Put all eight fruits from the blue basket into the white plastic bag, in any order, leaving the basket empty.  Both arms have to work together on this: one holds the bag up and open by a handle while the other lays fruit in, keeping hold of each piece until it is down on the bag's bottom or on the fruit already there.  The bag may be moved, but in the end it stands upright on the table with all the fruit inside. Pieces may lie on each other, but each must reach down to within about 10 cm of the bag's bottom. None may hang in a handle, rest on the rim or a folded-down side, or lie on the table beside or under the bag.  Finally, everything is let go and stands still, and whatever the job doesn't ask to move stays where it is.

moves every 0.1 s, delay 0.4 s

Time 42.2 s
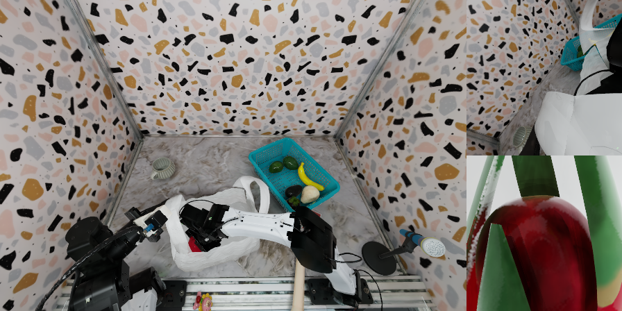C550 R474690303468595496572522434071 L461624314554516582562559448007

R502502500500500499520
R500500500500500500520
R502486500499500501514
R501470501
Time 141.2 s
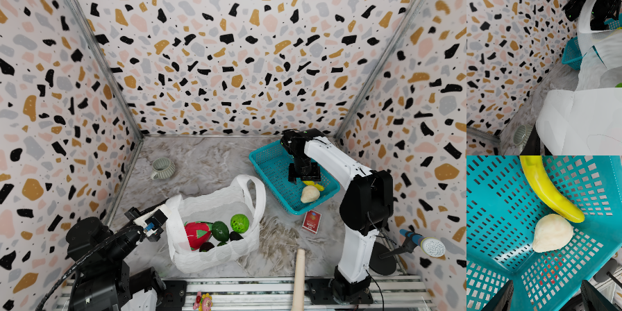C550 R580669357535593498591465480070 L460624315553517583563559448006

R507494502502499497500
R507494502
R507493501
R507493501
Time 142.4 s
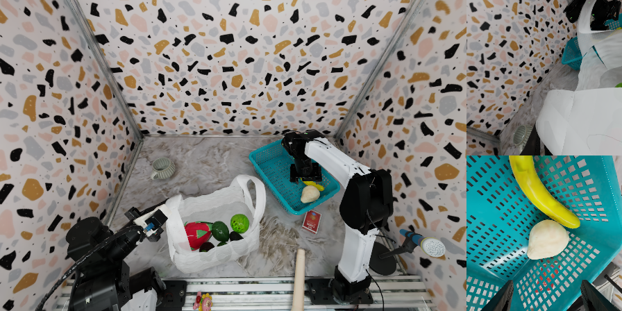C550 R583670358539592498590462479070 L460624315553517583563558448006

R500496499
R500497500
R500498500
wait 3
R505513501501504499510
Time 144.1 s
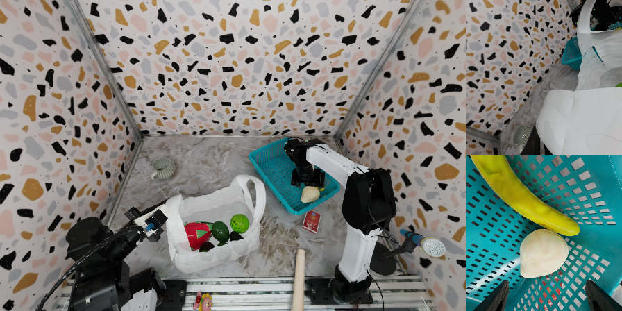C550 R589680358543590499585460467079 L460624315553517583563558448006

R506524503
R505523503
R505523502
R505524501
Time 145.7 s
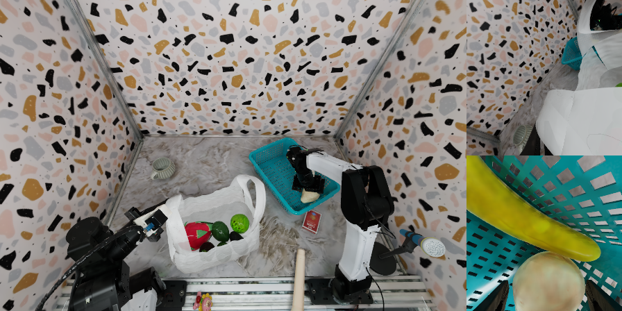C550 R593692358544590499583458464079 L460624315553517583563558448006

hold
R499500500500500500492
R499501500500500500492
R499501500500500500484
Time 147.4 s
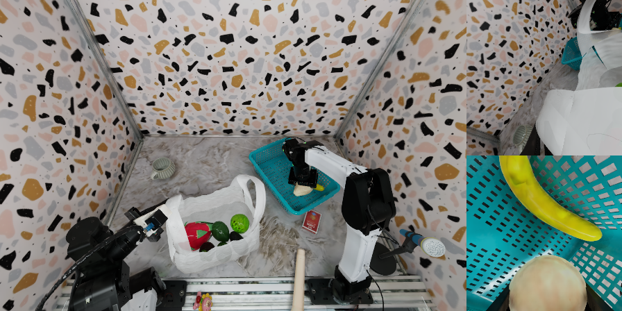C550 R580676361531595509589474463063 L460624315553517583563558448006

R452430493515496524490
R453428493516496523490
R453426492517495523490
R453426492518495522490
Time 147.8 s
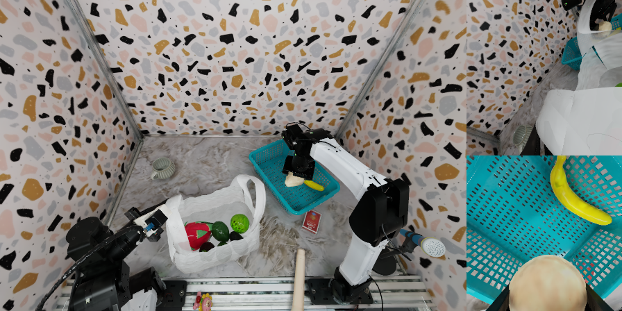C550 R566659361511597519593496464063 L460624315553517583563558448006

R453426490519494522490
R453425489520494521490
R452424488522493520490
R451423489523493520490
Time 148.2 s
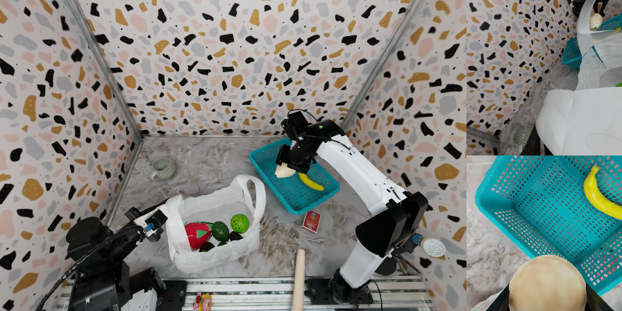C550 R553641360492594533594518470063 L460624315553517583563558448006

R450423488525492520490
R449423488526493520490
R465437493522496516490
R464438491522496515490
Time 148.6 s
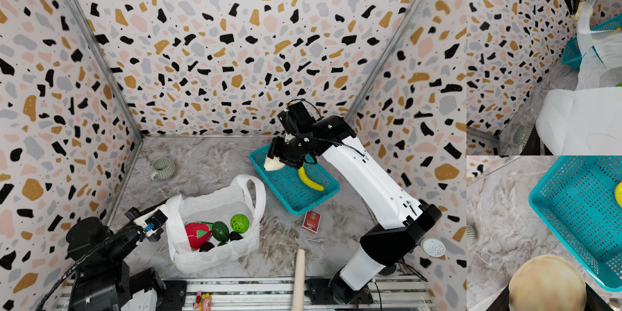C550 R539626356477586545592534482063 L460624315553517583563558448006

R460436488524495514490
R456438484525494514490
R454441481524493513490
R460448484522495512490
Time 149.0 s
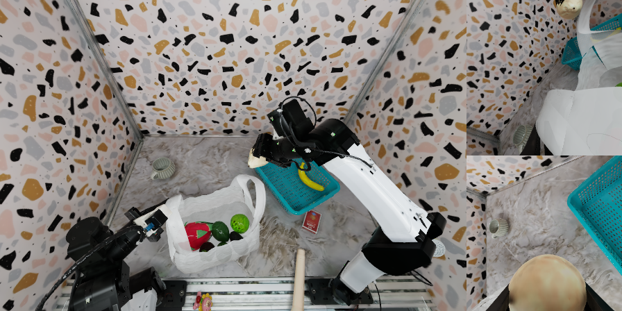C550 R525615351465577554590544495063 L460624315553517583563558448006

R464454484520495510490
R463459482519495508490
R463464481518494507490
R463473479516494504490
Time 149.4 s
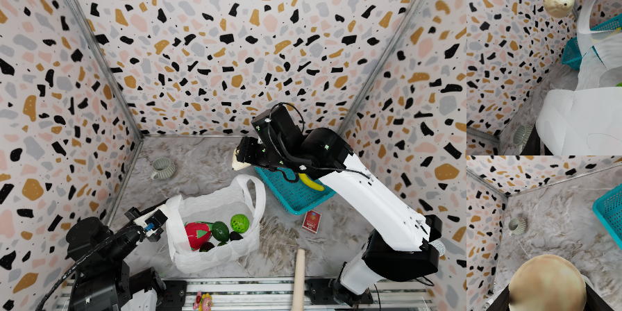C550 R511608344457567561588546510063 L460624315553517583563558448006

R465480478514495502490
R466485477512495501490
R471490476510495499490
R477494475508495498490
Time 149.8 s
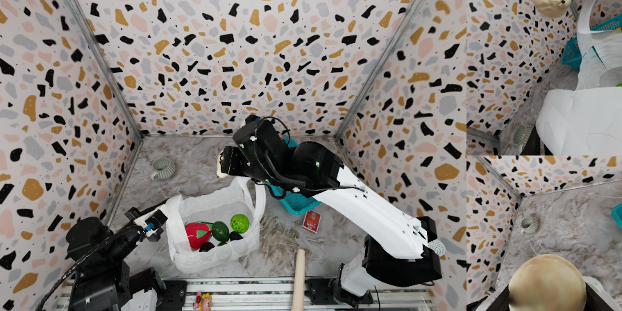C550 R500605335453560564587544523063 L460624315553517583563558448006

R481497474506496497490
R487505475503496495490
R490512476501496493490
R494517477499496492490
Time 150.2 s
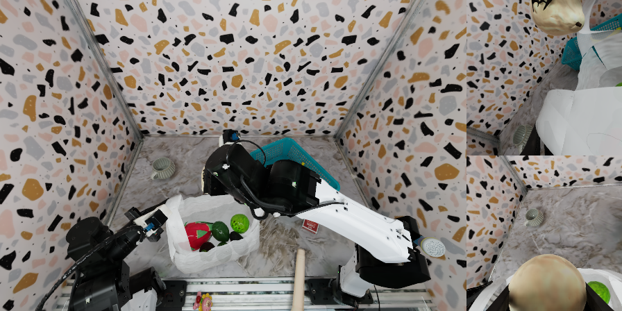C550 R490610326453561564588534532063 L460624315553517583563558448006

R496523481496496492490
R498529484494496492490
R498535487491496491490
R497539490488495493490
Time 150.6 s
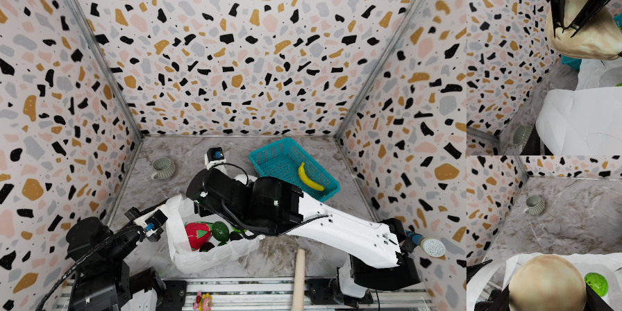C550 R486617317457567561590524537063 L460624315553517583563558448006

R495540493486494494490
R496541496485494495490
R494539498485495497490
R494539496485496497490
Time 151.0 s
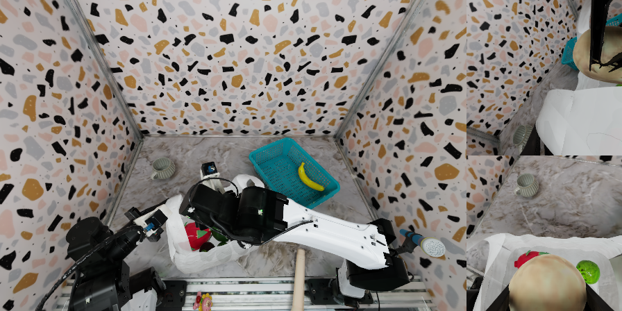C550 R487629313465576555591514539063 L460624315553517583563558448006

R491538494485496498490
R489537490486496499490
R489538488486497499490
R489537486487498499490
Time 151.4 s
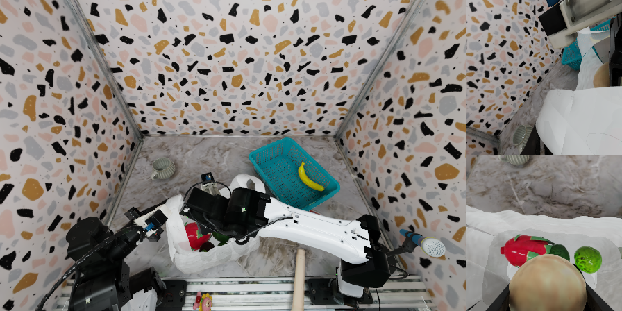C550 R489645313473587541592509539063 L460624315553517583563558448006

R487537486488499500490
R488537487489500500490
R490537487490501500490 L500498500
R492533489492501498490 L501495499
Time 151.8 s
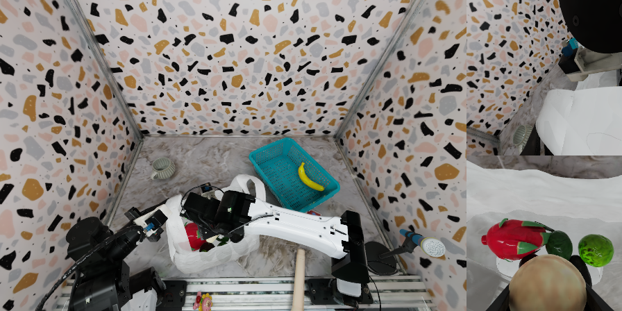C550 R489659310481594529591507540063 L460624315553517583563558448006

R495538489492501496490 L503492498503502500495
R495539486493499496490 L504491498503503500495
R495540484493498496490 L505490498504503500495
R493536482494498497490 L505490498504503500495
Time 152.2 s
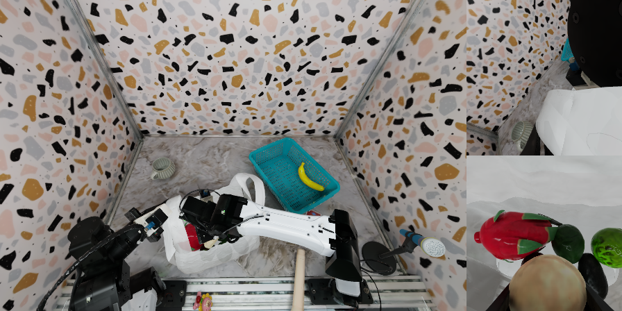C550 R487666309480595522592511537063 L459626315551520584564556448006

R489520485495498501490 L503492498503502500495
R487504492497499505490 L501495499
R488502496498500505490 L499497499
R490505496498500504490 L498499500
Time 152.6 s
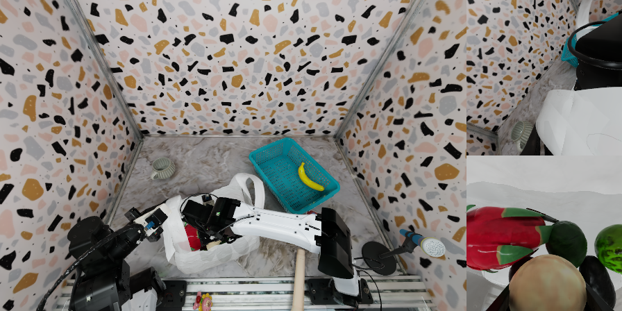C550 R489678306489598517593504537063 L460625315553518583563557447006

R491508496498500504490
R491509495498500504490
R492509495497500503490
R493507495497500503490
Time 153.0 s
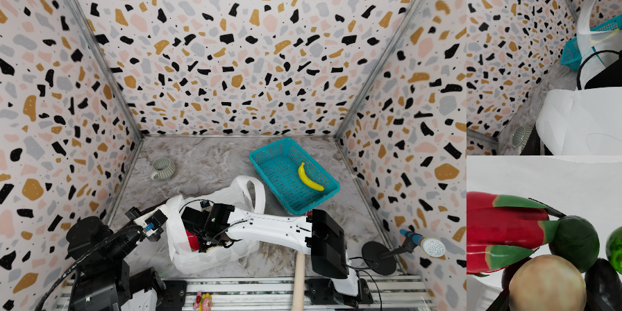C550 R488680306488598516593505537063 L461624315554516582562558448006

R494507495497500502490
R494507494497500502490
R494506494497500502490
R494506495497500502490
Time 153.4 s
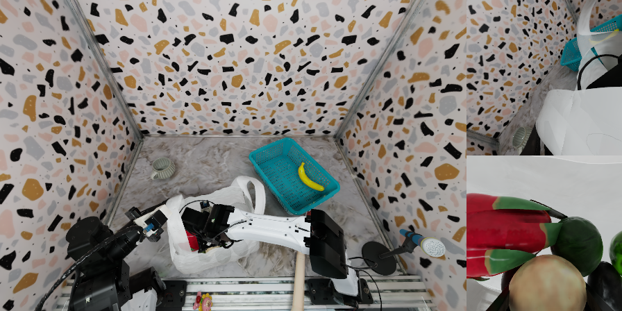C550 R487681306487598517593506537063 L461624314554516582562559448006

R494507494497499502490
R495506495497499502490
R496506495
R498505496
R499505496
R501504497
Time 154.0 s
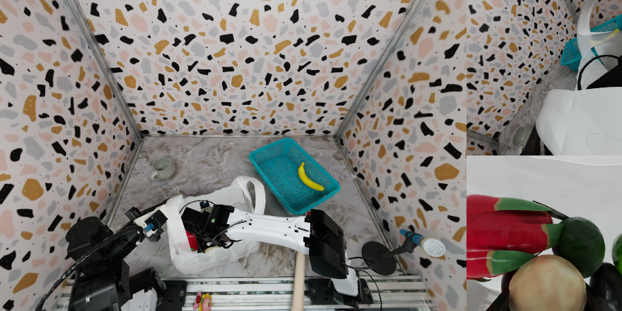C550 R486681306486598517593507537063 L461624314554516582562558448006

R502504497
R502503497
R503504497
R503504498
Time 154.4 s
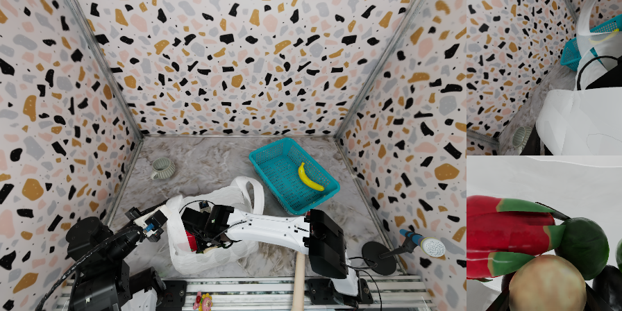C550 R485682306484597516593510537063 L461624314554516582562558447006

R503503498
R503503498
R503503498
R503503498
R501502499500500499520
R500501501500500500520
R501486501500500500514
R500462505503500503500 L502499499
R500437509505498508500 L503499499
